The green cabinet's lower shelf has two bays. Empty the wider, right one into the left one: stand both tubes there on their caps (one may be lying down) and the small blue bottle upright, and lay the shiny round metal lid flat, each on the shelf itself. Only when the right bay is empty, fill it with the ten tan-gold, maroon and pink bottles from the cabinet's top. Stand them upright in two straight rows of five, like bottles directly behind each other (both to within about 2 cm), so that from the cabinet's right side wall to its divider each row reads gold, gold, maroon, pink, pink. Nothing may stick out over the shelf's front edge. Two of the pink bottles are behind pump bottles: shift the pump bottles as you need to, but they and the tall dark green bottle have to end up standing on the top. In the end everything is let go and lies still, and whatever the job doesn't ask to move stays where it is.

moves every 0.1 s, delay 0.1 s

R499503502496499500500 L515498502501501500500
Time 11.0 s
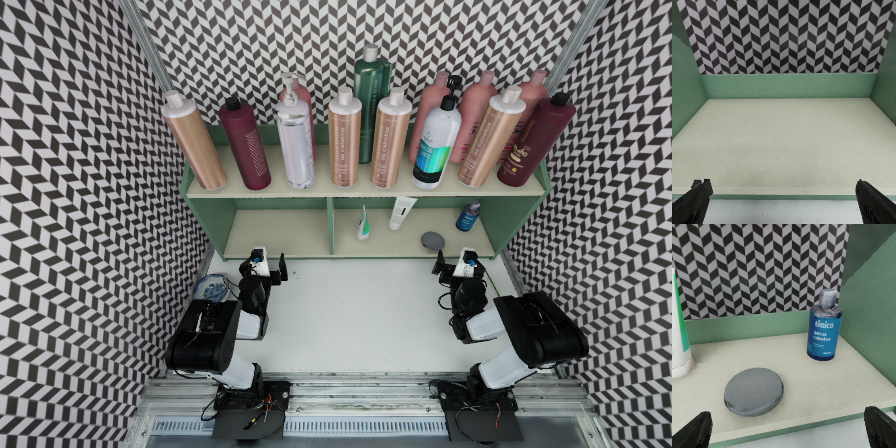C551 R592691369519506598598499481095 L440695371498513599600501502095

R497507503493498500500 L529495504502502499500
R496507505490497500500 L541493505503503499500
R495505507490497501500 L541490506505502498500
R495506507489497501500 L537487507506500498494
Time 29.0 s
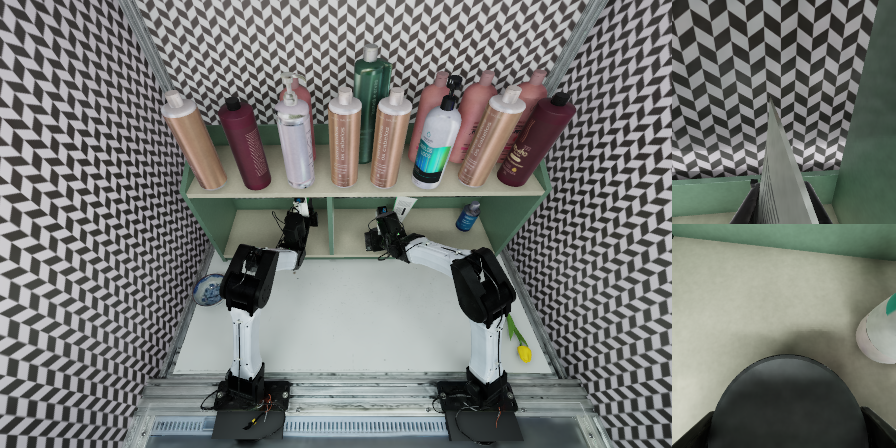C551 R535709399486571569598501519085 L470683422509501600600498491025

R508524501 L498516506500500499490
R508522499498502498490 L498515505
R508520498498502498490 L498514503
R508519496498502498490 L498512503
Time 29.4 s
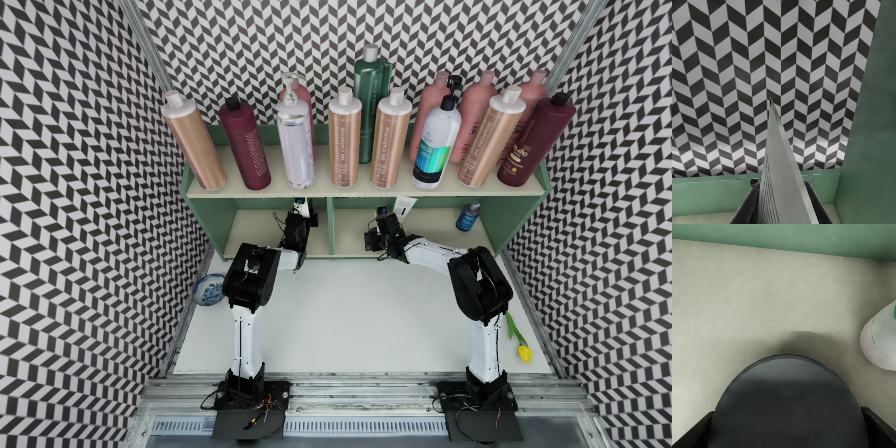C551 R535710401486570570598501519085 L470685423509500600600498491025

R508518496498502498490 L498510502
R508519496497502497490 L498511502
R508518496497502497490 L498512502
R508516496497502497490 L498511502
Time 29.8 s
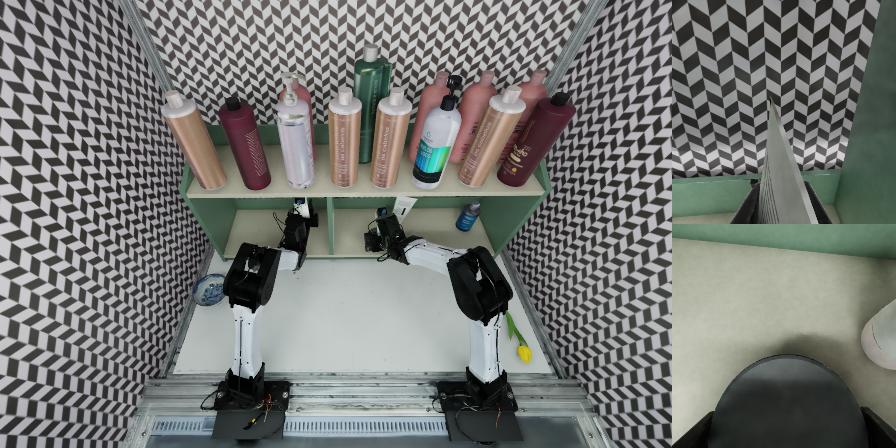C551 R535712400486571570598501519085 L470685423509500600600498491025

R507511497498502498490 L499508502
R505504499 L500502501
R503501500
R502501500
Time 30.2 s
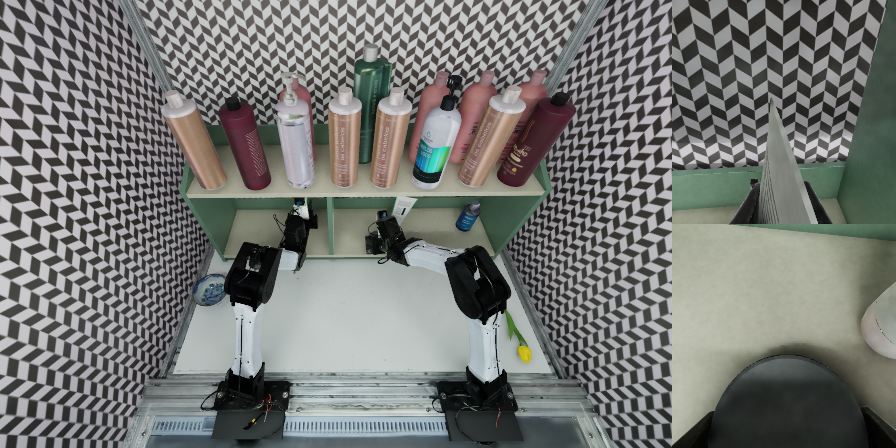C551 R536714400488572569598500517085 L470687424509501600600497491025

hold
hold
hold
hold
R500501499499499500514 L500500500500500500540
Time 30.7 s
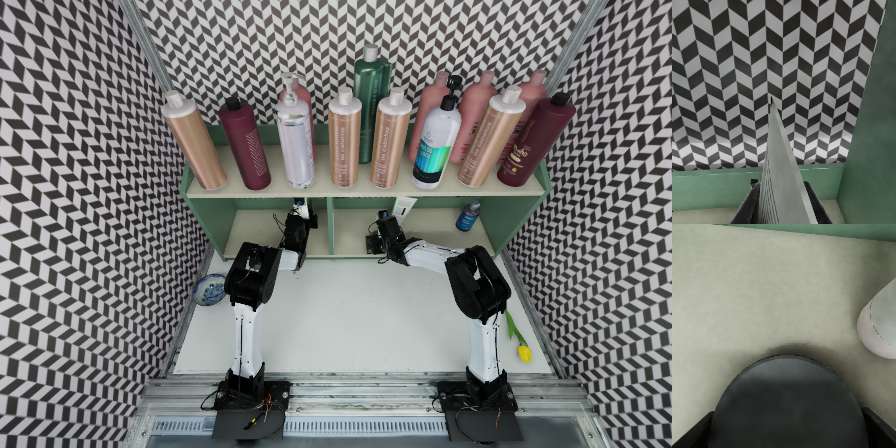C551 R537714400488572569599500517085 L470687424509501600600497491025

R500501499499499500510 L500500500500500500540
R500501499499499500509 L500501500500500500538
R499501499 L500507499498500501509
R498501498 L500511498496500501500
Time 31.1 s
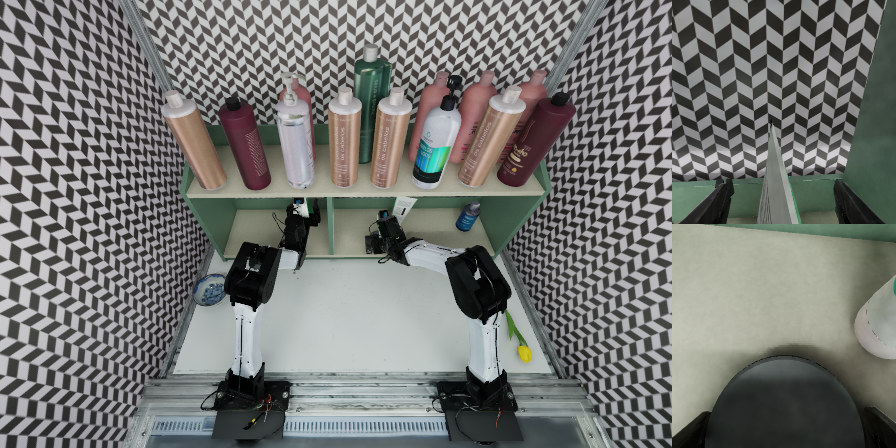C551 R537714400489572569599500516094 L470684424509497600600496491071

R498501498 L500511498496500501500
R498501499 L500511498496500501500
R498501498 L500511498496500501500
R499487493 L499504488498500500500
R500473488500499500500 L499496477500500500500
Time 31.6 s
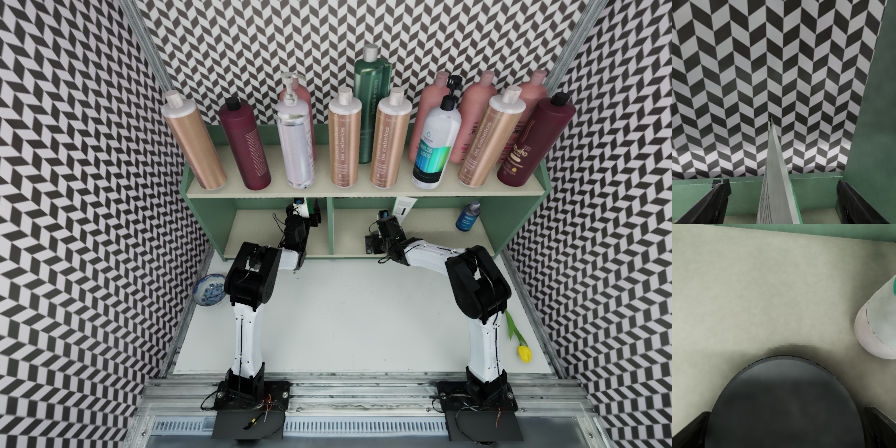C551 R537714400489572569599500516094 L470686424509499600600497491071

R501464485 L499485472
R503456476503500501500 L499468466507500498500
R502453470507500503500 L499459462510499497500
R505462465508500503500 L500467457509500498500
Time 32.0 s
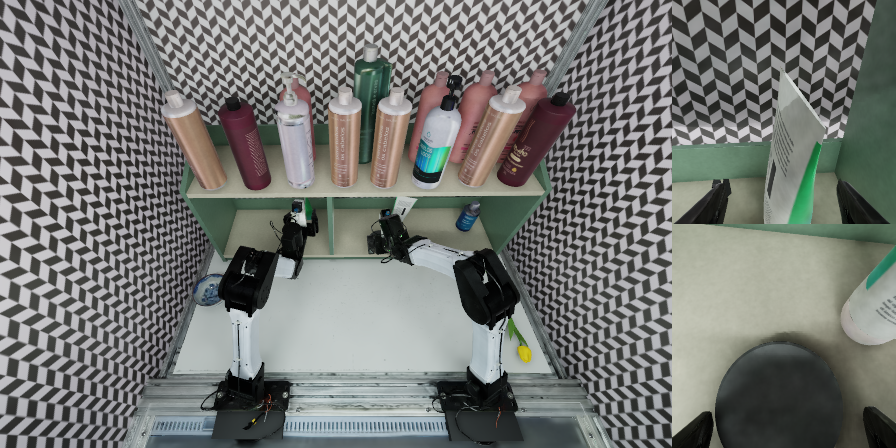C551 R539708394489573568598499517094 L468687413509503600600497491071

R507470466509501503500 L500476456507499498500
R516476475511504503500 L497481456506499499500
R523476483514505503500 L496483456505498499500
R529473493516506504500 L495483456505498500500
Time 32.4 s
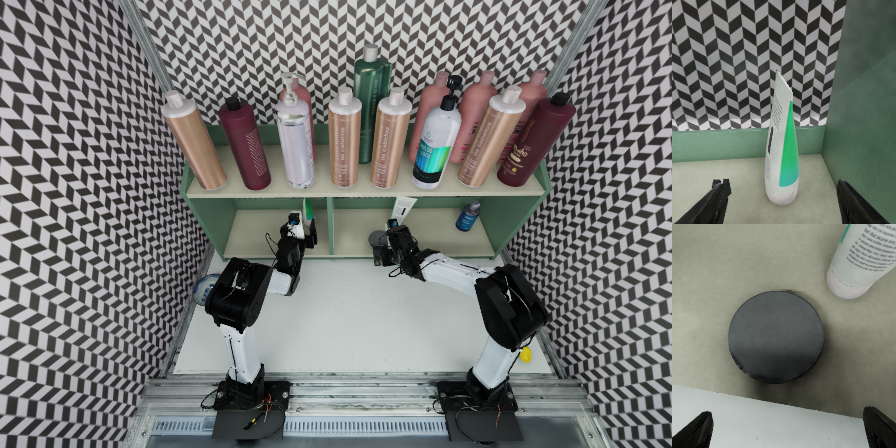C551 R543707382488572568598499518094 L467686400510503599599497490071

R532469500518506504500 L495483457505498500500
R536467507520506503500 L496488458502498501500
R537468510521505502500 L497494459500498502500
R535469510521504502500 L505502463496498503500
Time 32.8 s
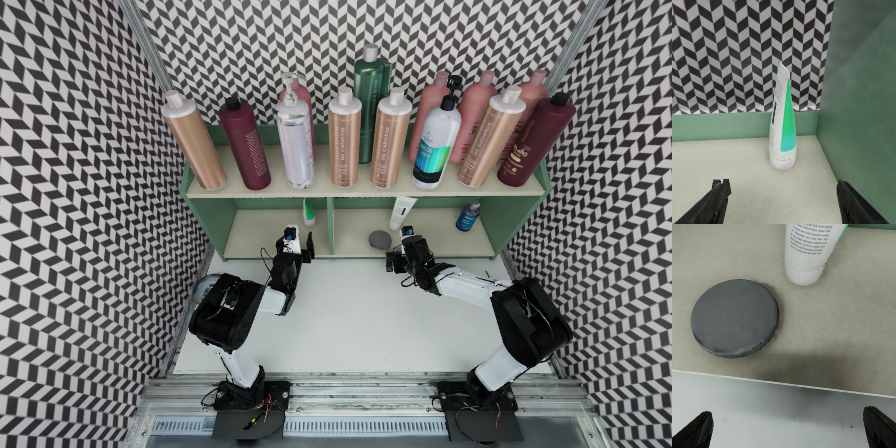C551 R554706378491566575599499513094 L466685385510504599599497490071

R534468510522503502500 L512512466491498505500
R533466510522502502496 L524514477488499506500
R532465509522501502500 L530514486486499506500
R531464509522501502500 L532519495485499506500
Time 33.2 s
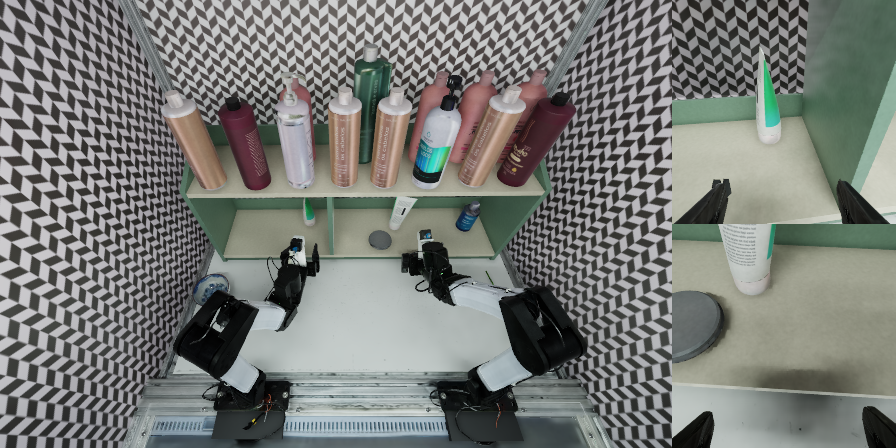C551 R567705378496557582600497507092 L473687375512512599599500488071

R530465508522500501500 L533521500485498506500
R530467508522500501500 L533523500484498506500
R530468508522500501500 L534527499483499506500
R530470507521500501500 L535527498482499506500
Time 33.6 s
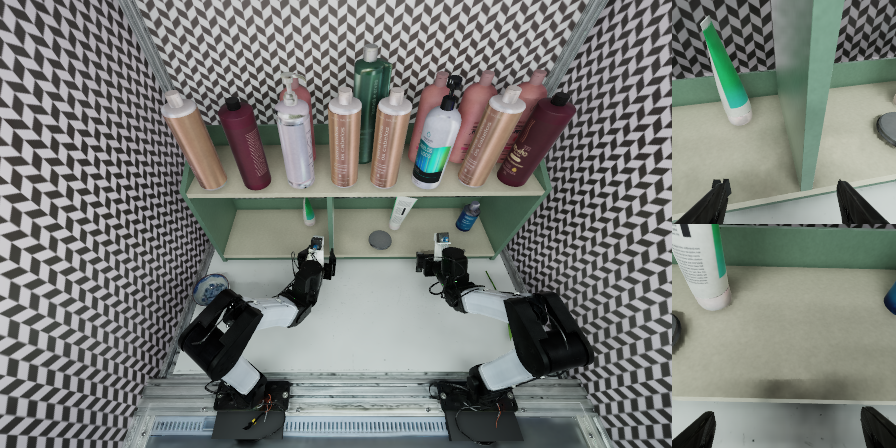C551 R581704378500546589600497501090 L487693374514528595599504484071

R530474507520499500500 L535525497483499506500
R530478506519499500495 L536524497483500506500
R530480505518500499495 L536524496483500505500
R529477504518500499500 L536523496483500505500
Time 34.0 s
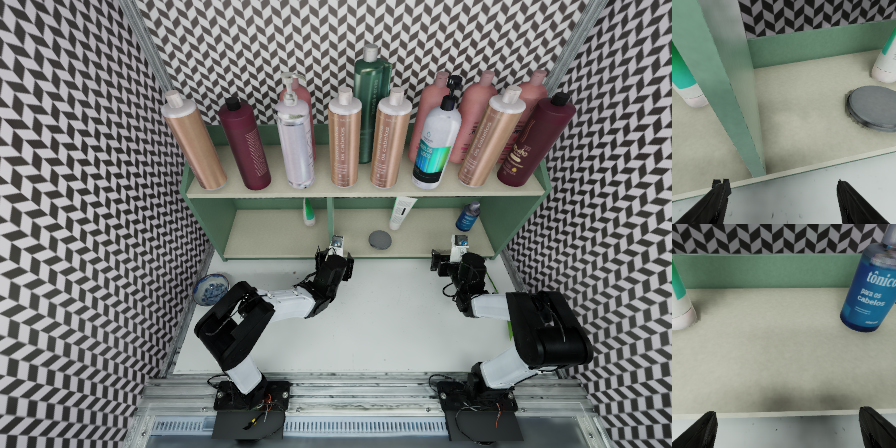C551 R594703379504536593600497497086 L501698374516543589598504480071

R529474504519500499500 L537522495484500504500
R530474505519500499500 L537521495484501504500
R531476505519500499500 L538521494484501504500
R528473510518500499500 L538520496484502503500
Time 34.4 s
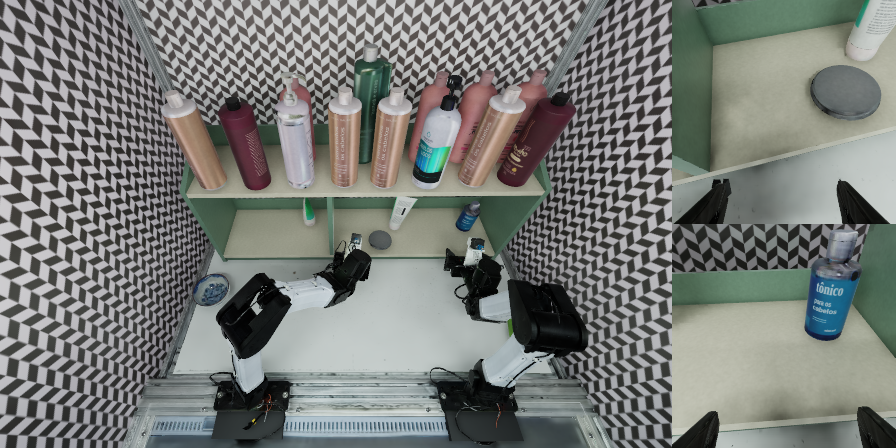C551 R606702379508526596600499492086 L515702374518555582597503477071

R526469514519499498500 L539519497484502503500
R523468521518499498500 L536518502486502503500
R521468525517499498500 L531517505488502503500
R515473522514499499500 L522515504490502503500
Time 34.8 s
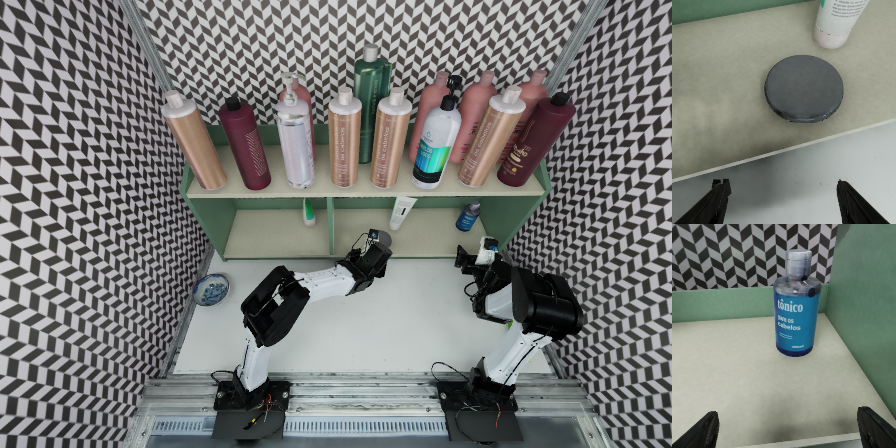C551 R614701383510518598600499490086 L526705376520564575597500475071

R509478520511499499500 L514513506492501503523
R505482519509499500500 L509510508494500503523
R503485518507499500500 L507507511496500502512
R502486516506500500500 L505506510497500502500
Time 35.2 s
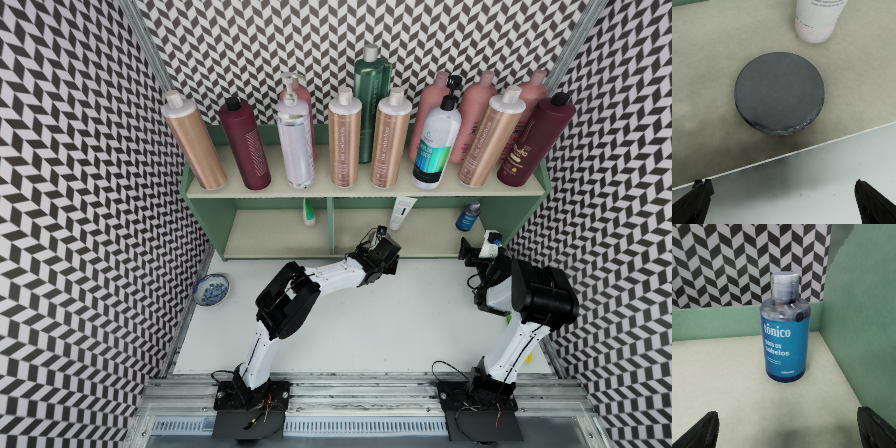C551 R618699390510512599600500490086 L533708379521569570596499473094

R501487513506500500500 L503506510497499502500
R501489512505500500500 L501506510498499502500
R502490511504500500500 L501505510
R501489512504500500500 L500506509
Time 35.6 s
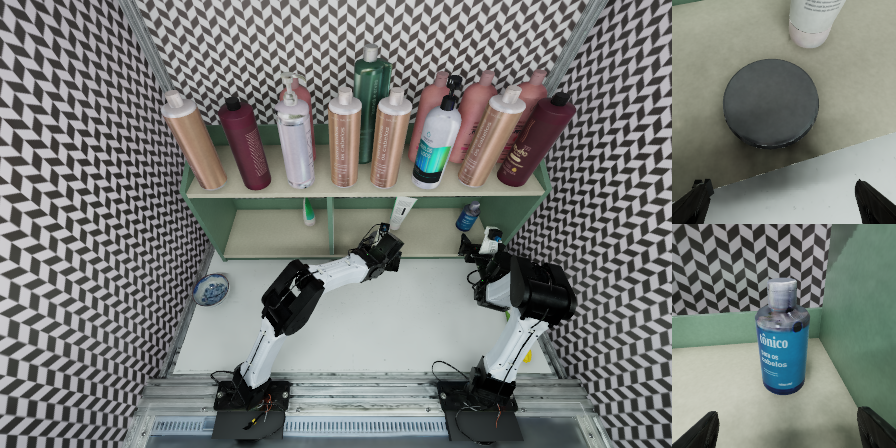C551 R619699393510511599600500490086 L535708381521570568596499473094

R500490512504500500500 L501505510
R499492509503500500500 L500504508
R499494506 L499504506
R498493504 L499503504
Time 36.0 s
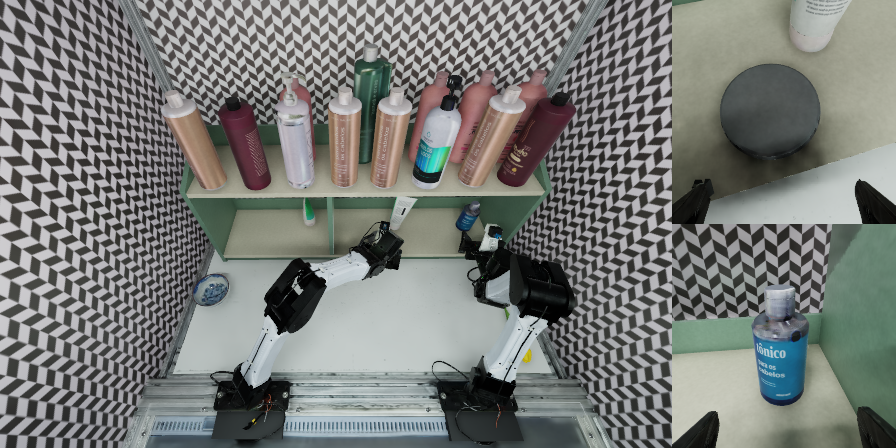C551 R620698395510510599600500490086 L535709383521570568596498473094

R498492504503500501500 L499503503
R498491504503500500500 L499503503
R498492504503500500500 L499503503
R498492503 L499503503
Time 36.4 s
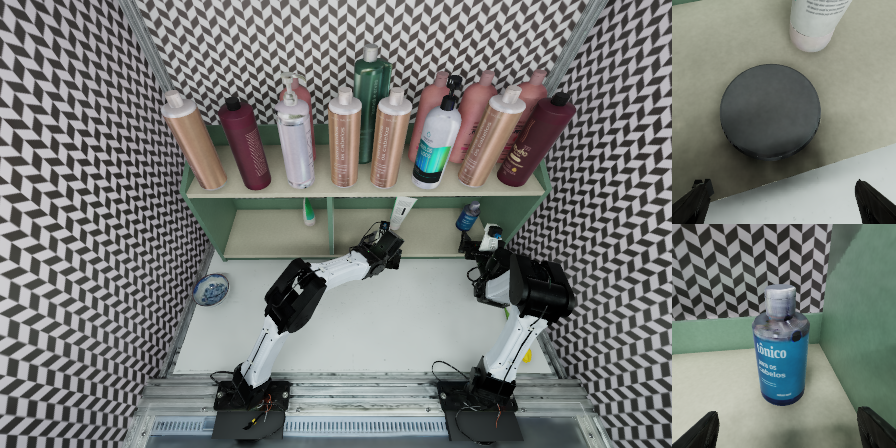C551 R619698395509509599600500491086 L535709383520570568596498473094

R500494502 L498502502
R501495501 L498500502
R502496501 L498499501
R501496500
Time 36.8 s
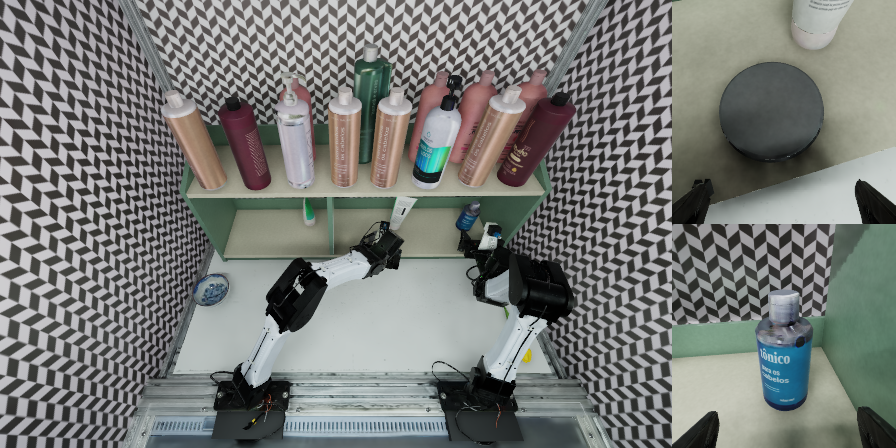C551 R619697396509509599600500491086 L535710384520571568596499473094

R501497500
R500497500
hold
hold
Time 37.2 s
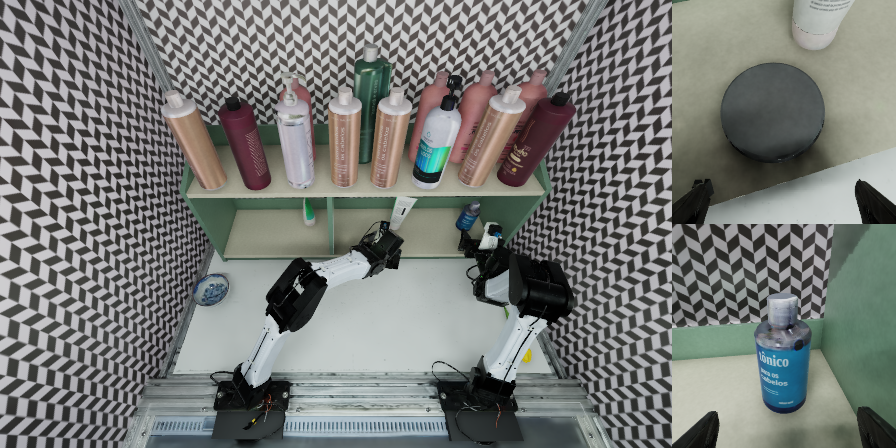C551 R619696396510508599600500490086 L535710384519571568596500473094

hold
R500502510 L500504509
R501506520 L500508519
R501509528500499501500 L501510526
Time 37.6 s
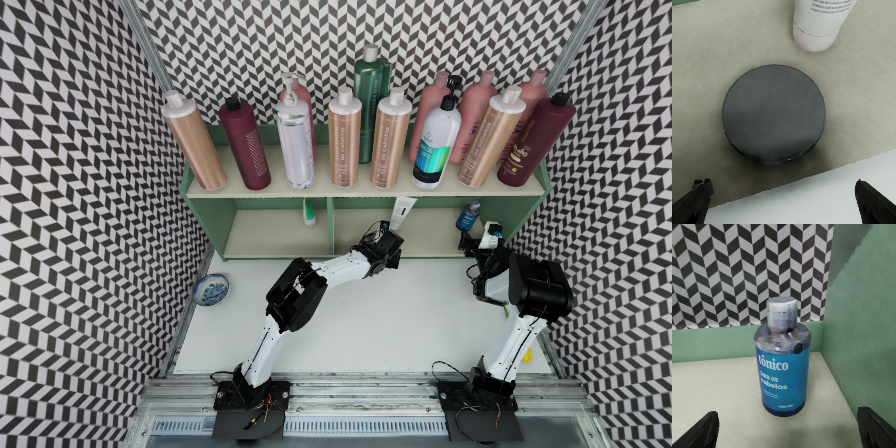C551 R619696397510506599600500490086 L535710385519571568596500473094

R500514529 L501512527500500500500
R501514529 L504509522
R501513527497500501500 L508506517
R501513522496500501500 L508504511
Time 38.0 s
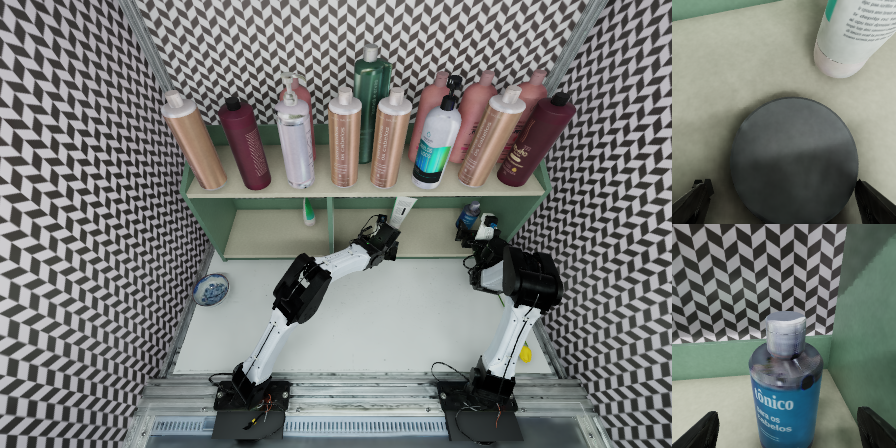C551 R620696408509503600600500491086 L534712395517570570597501476094

R502514518495500501500 L507504508498502500500
R502515515495501502500 L505506505497502500500
R502515513495501502500 L504506504497502500500
R500515511495500501500 L503507503497502500500
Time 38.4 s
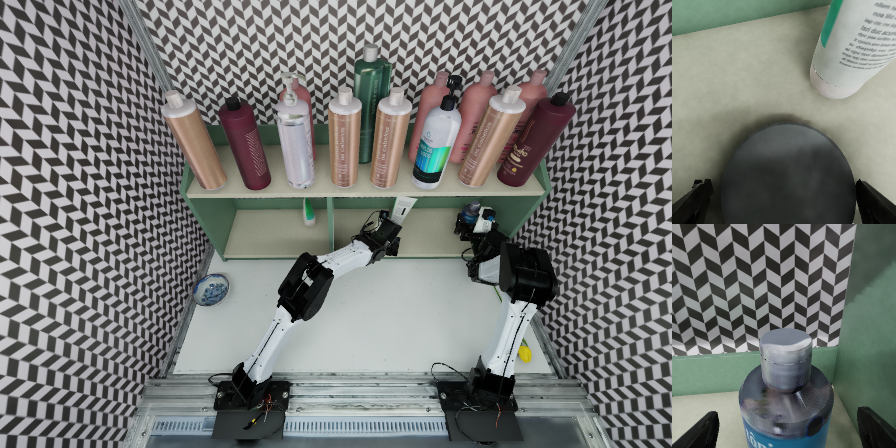C551 R621696415509502600600500491086 L536712399517569570597501475094

R500515509495500501500 L503507502498502500500
R501513509495500501500 L503506502
R500513509495500501500 L503506502
R500513509495500501500 L504505503
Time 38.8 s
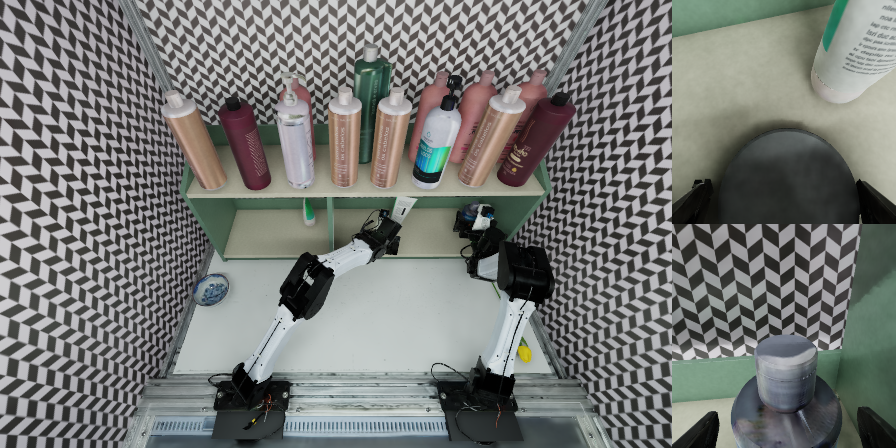C551 R621696417509502600600500491086 L536713400517570570597501475094

R500514506495500501500 L503505502
R500515503495500501500 L503505500
R500515501495500501500 L502505498
R500514501496500501500 L502505498
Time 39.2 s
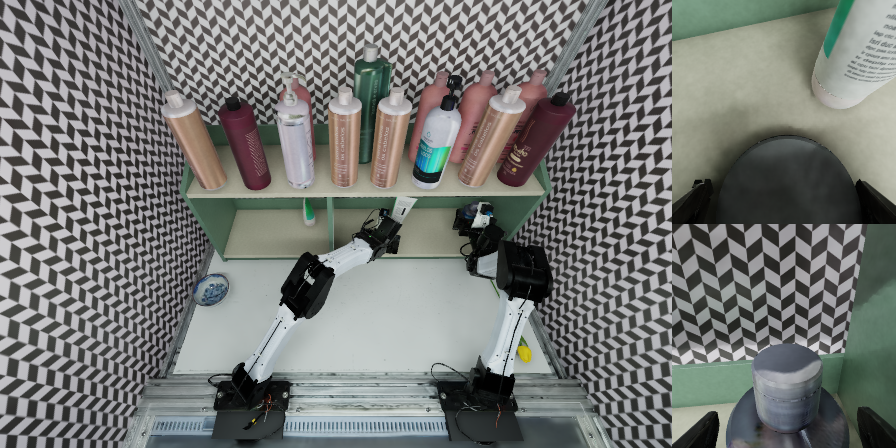C551 R621697419509503600600500491086 L537713401517569570597501475094

R500513501496500501500 L503505498
R500512501496500501500 L502505498
R499510500496500501500 L502504499
R499506500 L502503499
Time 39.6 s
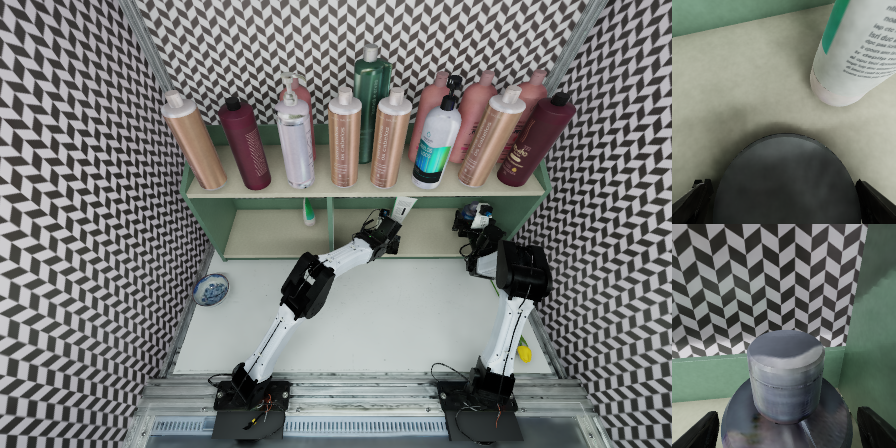C551 R621699419509506599600501491086 L537714401518570569597501474094

R499503500
hold
hold
hold
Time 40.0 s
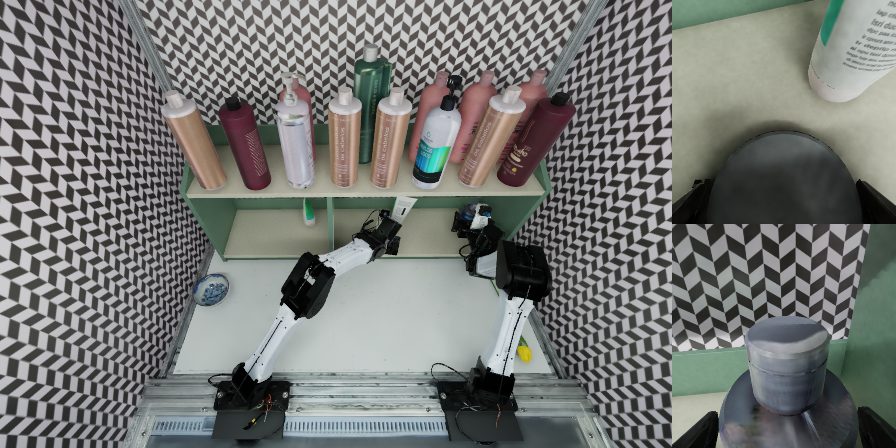C551 R621700419509507599600501491086 L537714400518571568596500474094

hold
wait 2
R500499500501500500460 L500499500500500500460
R500499500501500500460 L500499500500500500460
R500499500501500500460 L500499500500500500460
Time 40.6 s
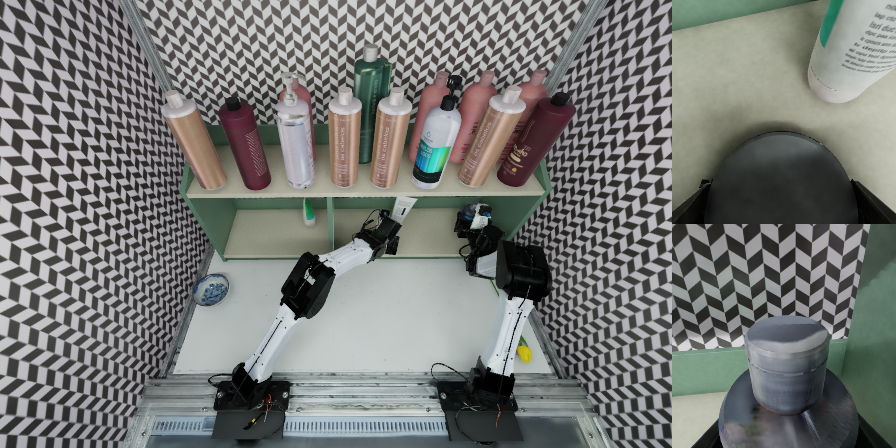C551 R621700419509507599600501491062 L537714400518571568596500474085

R500499500501500500460 L500500500500500500460
R500499500501500500460 L500499500500500500460
R500499500501500500460
R500485500 L500485500
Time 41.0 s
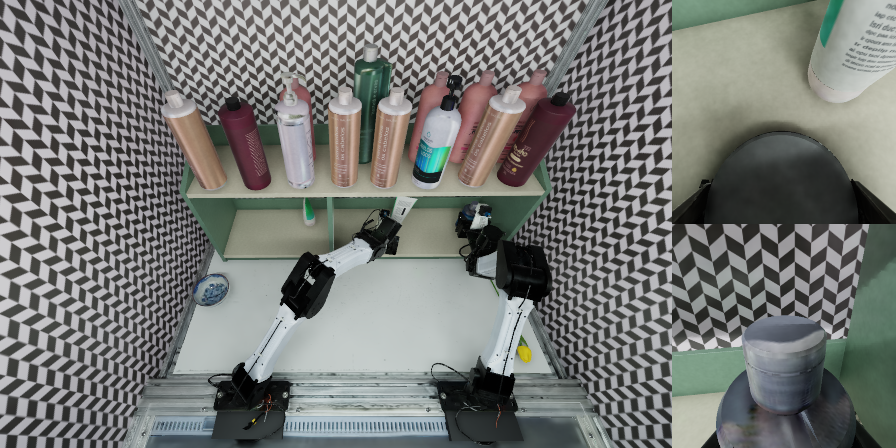C551 R621700419509507599600501491058 L537714400518571568596501474085

R500471500 L500471500
R500471500 L500473500
R500472500 L499481500
R500472500503500499490 L498491497
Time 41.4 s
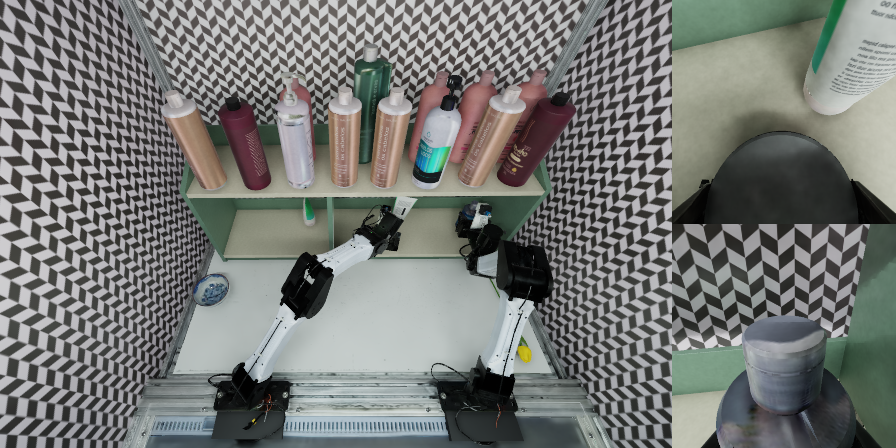C551 R621700419509510599600502491058 L538709401518571568596501474085

R500472500504500499490 L498492498
R500472500504500499490 L499490499
R500473500505500498490 L500489500
R500474501506500498490 L500489500
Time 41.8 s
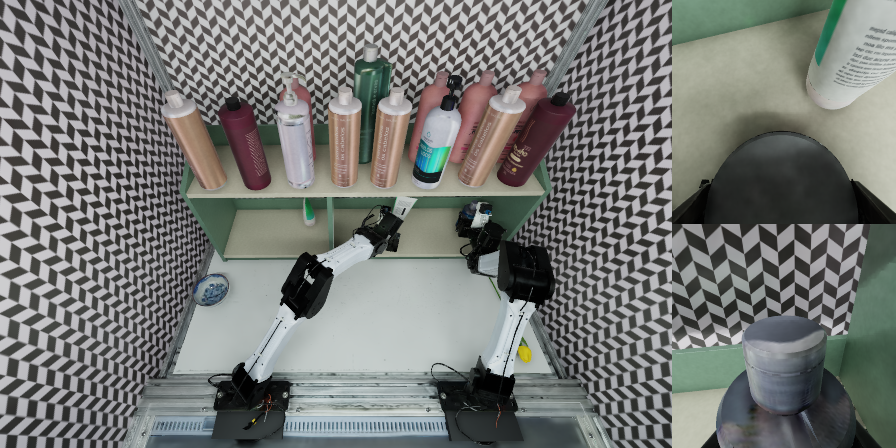C551 R621699419509512599600502491058 L537710400517572567596501474085

R500479501506500498490 L500489500
R500486501505500498490 L500489500
R500491501504500499490 L500490500
R500492501503500499490 L500490500
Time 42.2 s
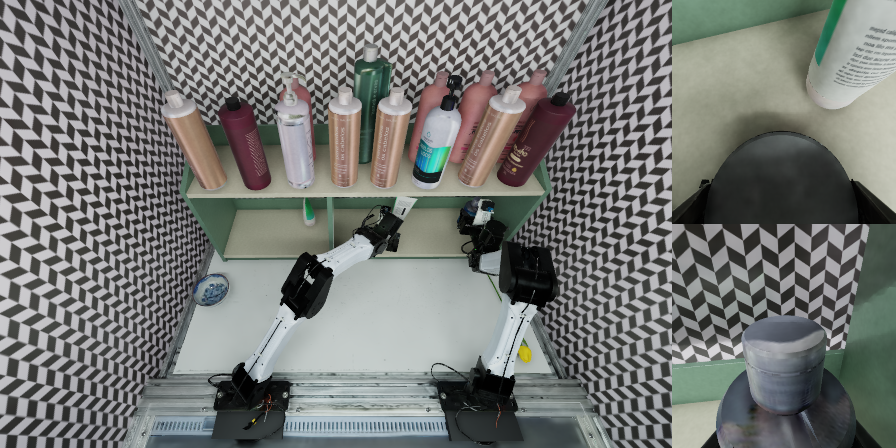C551 R621695419509510599600502491058 L537710400517572567596501474085

R500494501 L500492500
R500495501 L500496500
R500496501
R500497501 L500504499
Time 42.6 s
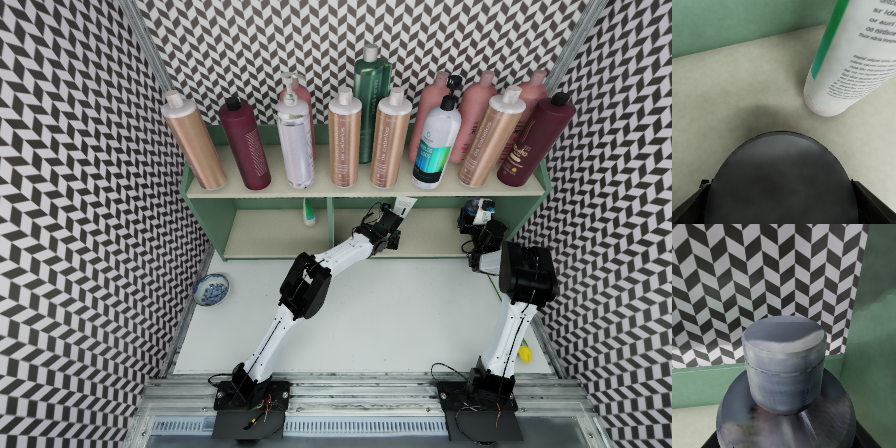C551 R621694419509508599600501491058 L537707401518571568596500474085

L500504499
L500504499
L500504500
L500504500
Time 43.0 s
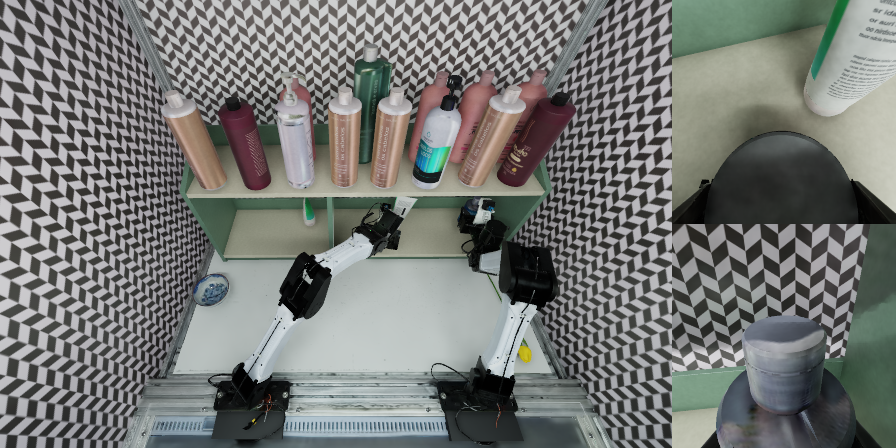C551 R621693419509507599600501491058 L537707401518571568596500474085

L500503500
L500503500
L500503500
R500502486 L499505490
R499502473 L498506480
R498501459501499500490 L496500471501500499490
R498499454 L498484470505499496490
R500497453502499499490 L503471471508499494490
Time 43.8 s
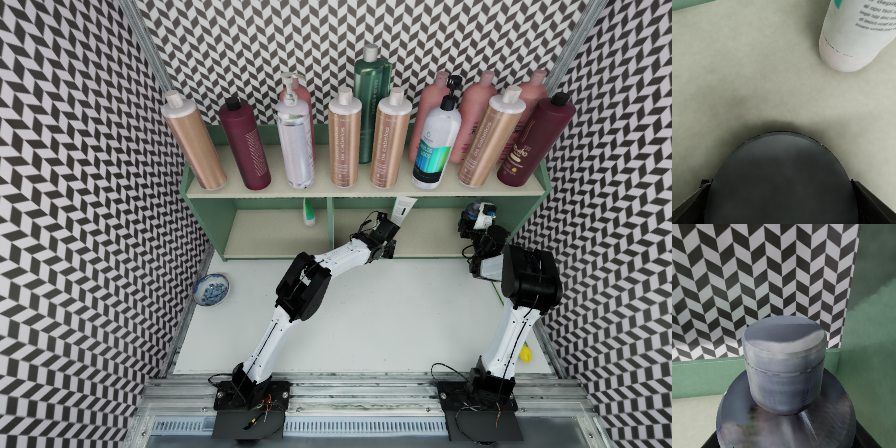C551 R619692410509507599600501491058 L532714392515575564596504473085

R500499453 L503470473509498493490
R497501453 L499477474507498494490
R495504453 L495487473505497496490
R494507453 L491492473504497497490
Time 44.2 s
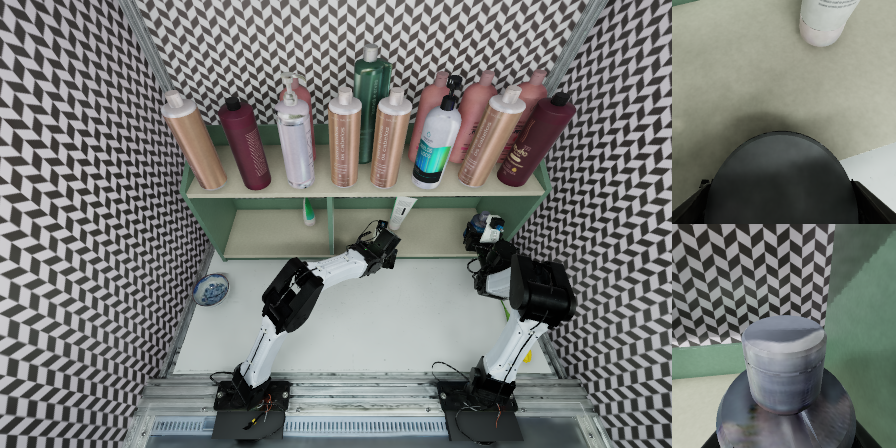C551 R619690397510505599599501490058 L532709382519572567596502472085

R495507453 L490492473504497497490
R494507453499499500490 L489490473504497497490
R486508457 L485488479504496497490
R477509461498500501490 L480488484504495496490
